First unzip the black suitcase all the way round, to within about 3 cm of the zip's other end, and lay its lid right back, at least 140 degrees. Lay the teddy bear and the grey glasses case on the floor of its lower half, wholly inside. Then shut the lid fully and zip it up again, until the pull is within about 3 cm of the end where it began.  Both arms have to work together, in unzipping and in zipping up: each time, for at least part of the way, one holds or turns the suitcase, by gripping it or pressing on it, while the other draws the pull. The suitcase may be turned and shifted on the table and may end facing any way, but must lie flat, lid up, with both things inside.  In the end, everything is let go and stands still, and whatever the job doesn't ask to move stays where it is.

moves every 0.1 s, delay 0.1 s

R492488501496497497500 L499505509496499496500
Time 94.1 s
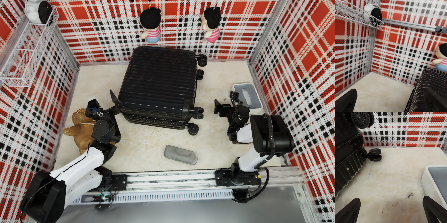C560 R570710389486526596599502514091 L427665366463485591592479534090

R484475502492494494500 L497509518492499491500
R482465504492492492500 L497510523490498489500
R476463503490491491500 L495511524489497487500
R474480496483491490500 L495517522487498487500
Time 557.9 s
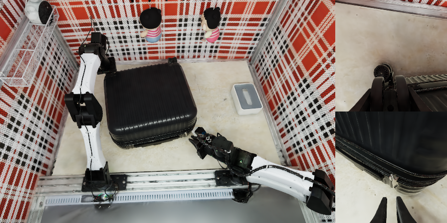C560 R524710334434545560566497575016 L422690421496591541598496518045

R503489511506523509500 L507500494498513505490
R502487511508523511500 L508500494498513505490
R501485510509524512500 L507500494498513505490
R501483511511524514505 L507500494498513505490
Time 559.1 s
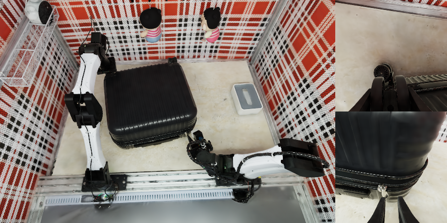C560 R523708337460528587590494543020 L422690421496591541598496518045

L507500494498513505490
L507500494498513505490
L507500494498513505490
L507500494498513505490
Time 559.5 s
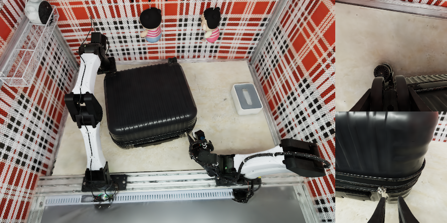C560 R524707337460527588591498542020 L422690421496591541598496518045

R496502499503502500500 L507500494498513505490
R493503499506505501500 L507500494498513505490
R491502499509508503500 L507500494498513505490
R492499500511510505500 L507500494498513505490
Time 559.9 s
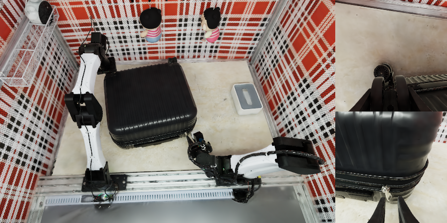C560 R522710336462525589591495541020 L422690421496591541598496518045

R495489503509508508500 L507500494498513505490
R497483506506506510500 L507500494498513505490
R498482509504504509500 L507500494498513505490
R497489510502502504500 L507500494498513505490
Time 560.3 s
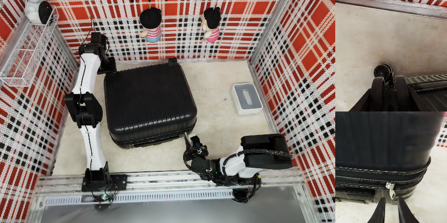C560 R520710336466518592594496535020 L422690421496591541598496518045

R497495509 L507500494498513505490
R496498508 L507500494498513505490
R493499508 L507500494498513505490
R492500506501498498500 L507500494498513505490
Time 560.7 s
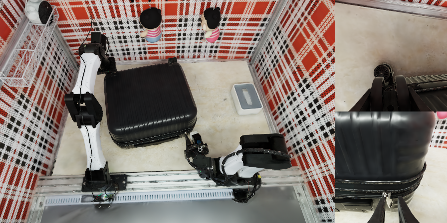C560 R521708339469515594595499532020 L422690421496591541598496518045

R492500504501497498500 L507500494498513505490
R492499502500497498500 L507500494498513505490
R493497502 L507500494498513505490
R494498501 L507500494498513505490
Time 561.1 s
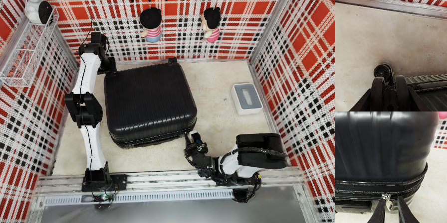C560 R520709340468515594595498532020 L422690421496591541598496518045

R494499501 L507500494498513505490
R495500501 L507500494498513505490
R497500501 L507500494498513505490
L507500494498513505490
